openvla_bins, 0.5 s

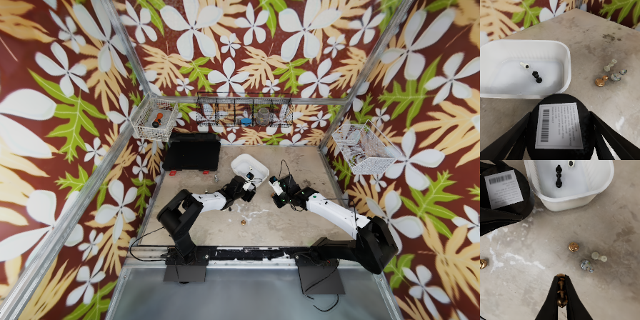R 194 205 858, -26 24 94, 85 -41 34, 12. L 53 159 913, 55 -7 83, 72 54 -43, 82. Camera 895, 1 -63 -78

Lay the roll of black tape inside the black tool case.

98 83 146 125 130 126 1 76 106 134 130 107 101 111
